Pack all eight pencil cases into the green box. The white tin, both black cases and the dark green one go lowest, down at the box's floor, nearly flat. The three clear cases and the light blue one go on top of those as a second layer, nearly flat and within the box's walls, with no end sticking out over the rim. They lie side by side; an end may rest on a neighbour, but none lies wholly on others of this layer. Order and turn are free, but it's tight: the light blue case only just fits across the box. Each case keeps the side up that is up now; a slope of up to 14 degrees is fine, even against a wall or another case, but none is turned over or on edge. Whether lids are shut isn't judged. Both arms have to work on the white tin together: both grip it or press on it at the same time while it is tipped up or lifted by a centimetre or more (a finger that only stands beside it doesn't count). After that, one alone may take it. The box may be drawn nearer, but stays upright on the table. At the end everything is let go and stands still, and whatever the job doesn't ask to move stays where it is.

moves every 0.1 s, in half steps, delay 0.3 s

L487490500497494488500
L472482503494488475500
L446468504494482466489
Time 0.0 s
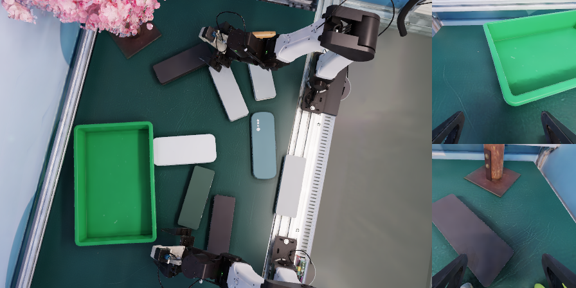C584 R493780359425553539541490591092 L458781204415549520523500597092

L432460504493476462489
L435480497493474453478
L446512493492472441484
L457534489493472435474
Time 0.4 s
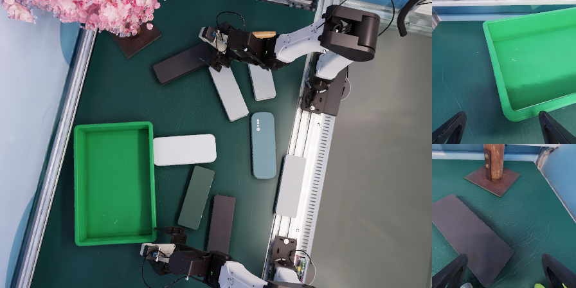C584 R493780359425553539541490591092 L448774206419557515518499598082

L460534491493472435482
L471534491495472438486
L481538489495472440495
L505554485495478454500
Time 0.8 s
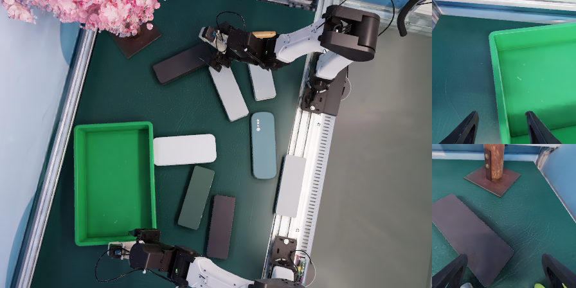C584 R493780359425553539541490591092 L435772208434575506507498600050

L521564483495484467500
L532574484495490478500
L519574487495492487500
L511574490497494492500
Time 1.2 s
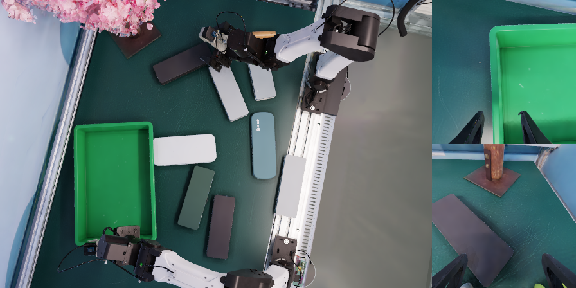C584 R493780359425553539541490591092 L430777209450587501498498600045

L503566493497494497500
L496542494498496499466
L492522494499496502466
L492506494498496504471
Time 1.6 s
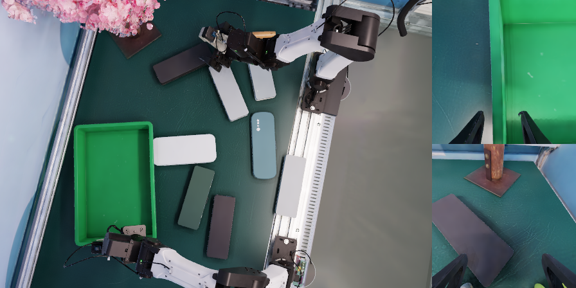C584 R493780359425553539541490591092 L433787208457590500497499600037

L495500496499496502487
L496498494497498501488
L496494494497498501488
L509494500497506501489
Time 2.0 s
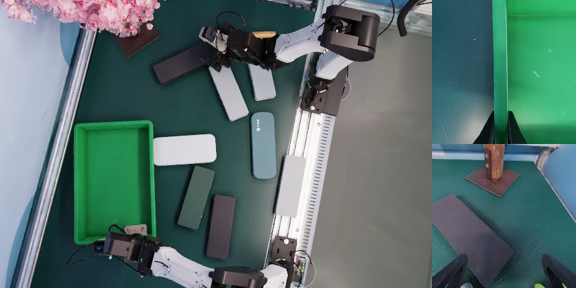C584 R493780359425553539541490591092 L433788208456590500496498600013

L519494507497512501490
L539496516497524501490
L554494522496536500490
L560494541492540498490
L556494559492542498490
L540494576492532498490
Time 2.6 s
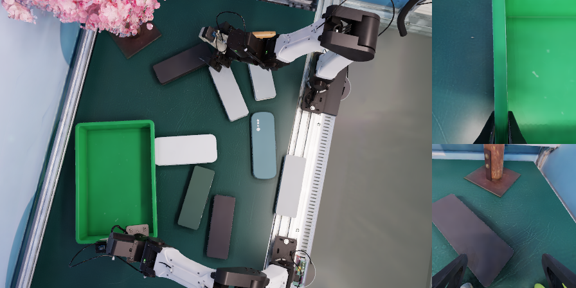C584 R493780359425553539541490591092 L436788208454589503499496600012

L529496580490520498490
L517496572489510499490
L507496565489500499490
L499500546489496499490
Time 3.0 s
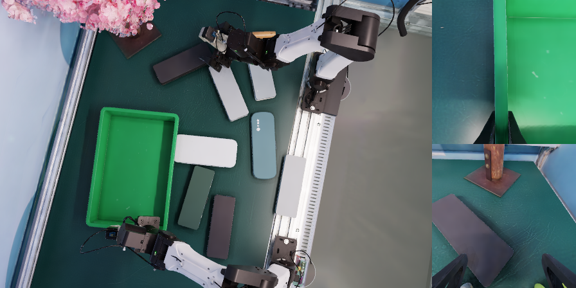C584 R493780359425553539541490591092 L442788220456589511513495599012

L494504532489492499490
L494504508489490499490
L494504495489492499490
L491504481489490499521
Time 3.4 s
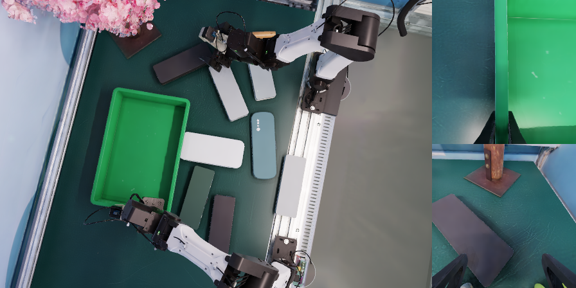C584 R493780359425553539541490591092 L444787232456589512517495598012

L488502474489490499521
L488478474489490499520
L489452486493492501500
L493440490496504500500
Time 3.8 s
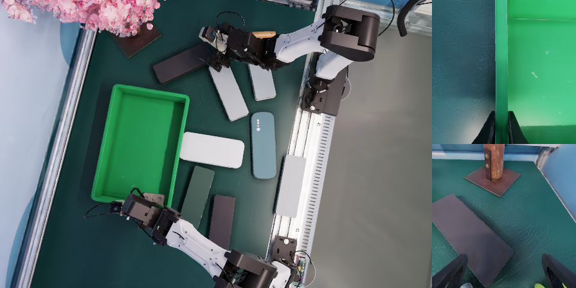C584 R493780359425553539541490591092 L444787232456589510515496599031

L500436491496514500500
L505448489496514500500
L502454492499510502500
L496460494500506504500
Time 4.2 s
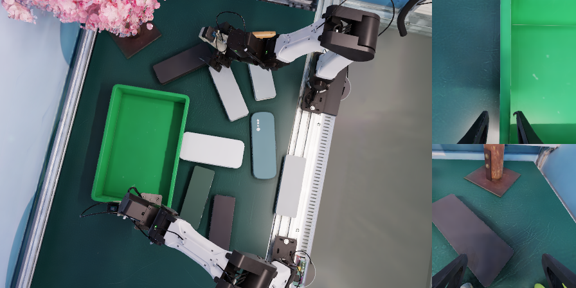C584 R493780359425553539541490591092 L443783232457590508516499599034

L493466497
L493466497
L491466496
L490468498
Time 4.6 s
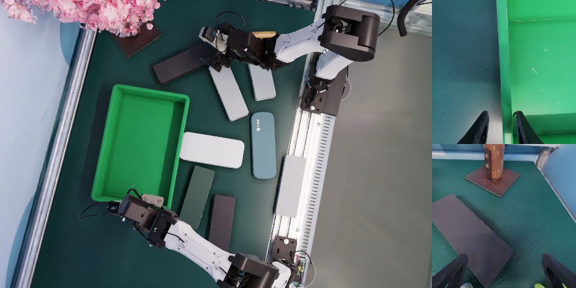C584 R493780359425553539541490591092 L444782231459591509520500598034

L492476498
L497490501
hold
L503506499
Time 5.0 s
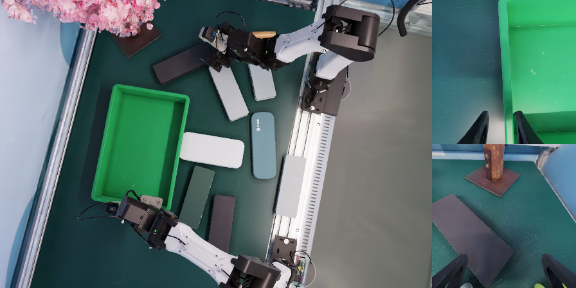C584 R493780359425553539541490591092 L443777231456590510521500598034

L503506499
L502506501
L502504501
L502506501
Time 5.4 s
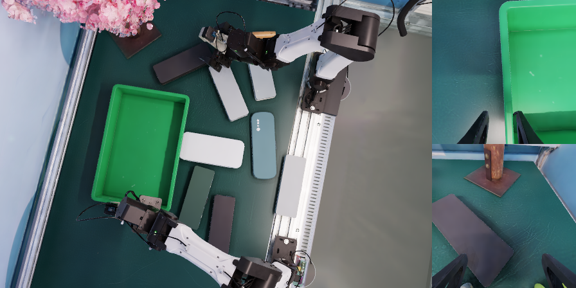C584 R493780359425553539541490591092 L443777231456589510521500598034

L502504501
L502504501
L502506501
L502504501
L508502502499516497500
L515498505500532496500
L528496506498544495500
L539494507498550495500
L551494508497554497500
L556496513498558495500
L558500513498558495507
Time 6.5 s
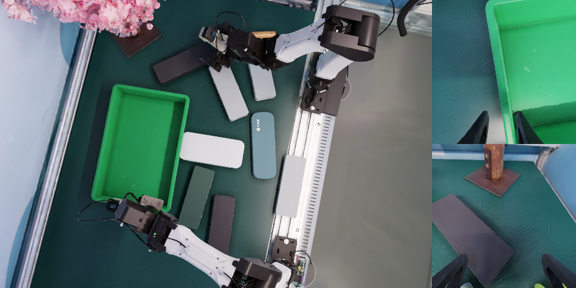C584 R493780359425553539541490591092 L445777232460590516536500593034

L558502513498558495507
L563504511498558495510
L565504512498558495507
L566504515497558497509
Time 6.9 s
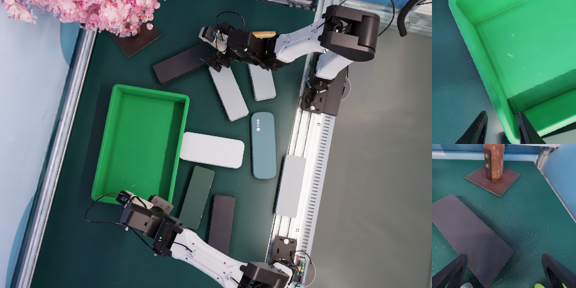C584 R493780359425553539541490591092 L452776234467591525560500580041

L568504516497560497506
L569506517497560497509
L571508517498560495506
L575508519498560495509
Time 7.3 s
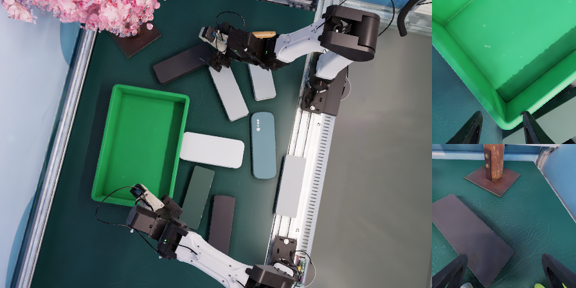C584 R493780359425553539541490591092 L461776235476592531580501559053

L575510519496560494506
L576510517496560494510
L574510516498560495507
L573512514498560495510
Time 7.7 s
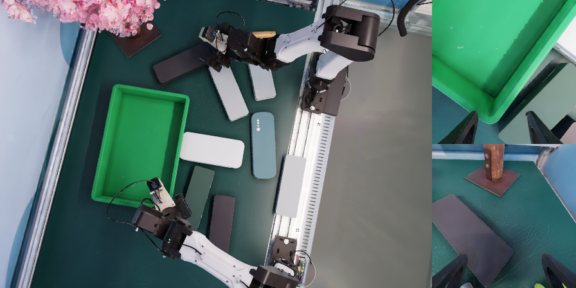C584 R493780359425553539541490591092 L468777237485593533592501539063

L569512512498558495507
L556508508498544495500
L552510506499540493500
L548512505499536493500
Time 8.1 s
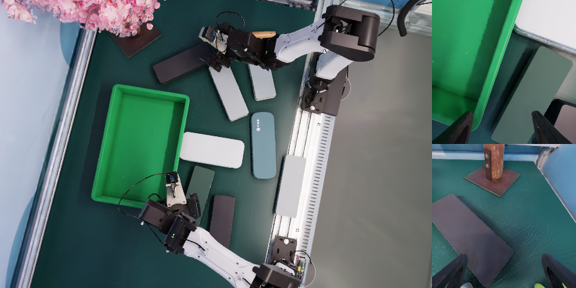C584 R493780359425553539541490591092 L476779239494594534599502512075

L546512506499534493500
L544514505500530491500
L540516503500530491500
L539520502498530490500
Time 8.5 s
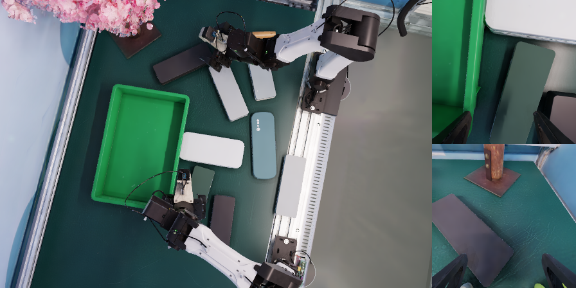C584 R493780359425553539541490591092 L480779240499594533600503495076

L539524502498532490500
L538526504498530490500
L532526502499522488500
L528524502497514488500
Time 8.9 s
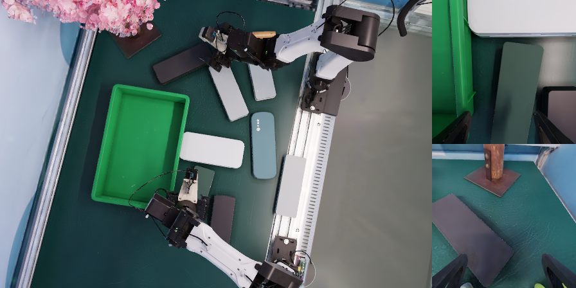C584 R493780359425553539541490591092 L482779241502595532598504481076

L526522501498508486500
L524520500498506486500
L522518501500504487500
L522518501499504488500
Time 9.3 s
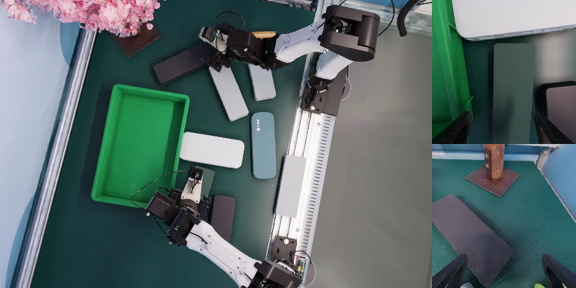C584 R493780359425553539540490591092 L483780241504595531596504474076

L519514502501502489500
L515510500499502493500
L509506500
L505504498
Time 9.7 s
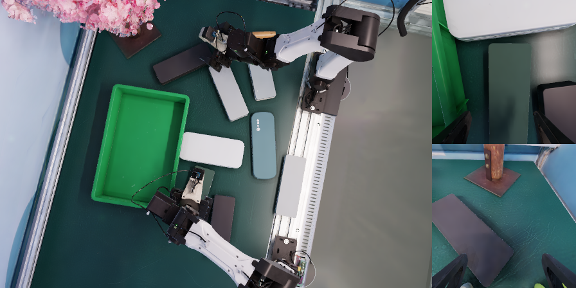C584 R493780359425553539540490591092 L485782241508595531596501472076

L503504497
hold
hold
hold
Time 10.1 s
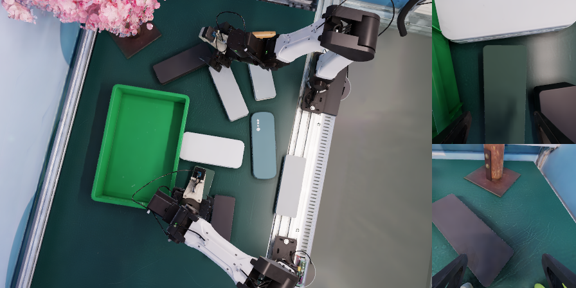C584 R493780359425553539540490591092 L486782241510595531596499472076

L500518504501500503500
L498534510
L497532512503500503500
L491532511504500506500
L487528509504500506500
L488526508504498506500
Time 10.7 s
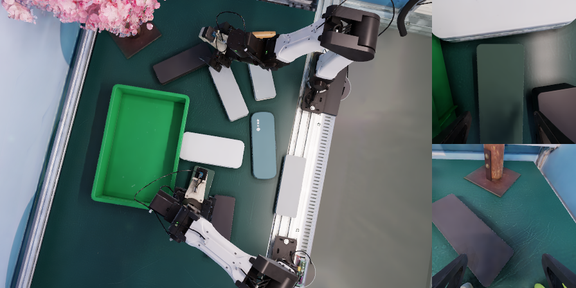C584 R493780359425553539540490591092 L488786241512595530596497471076

L488524508
L490516507
L490512507
L491514505501498503500
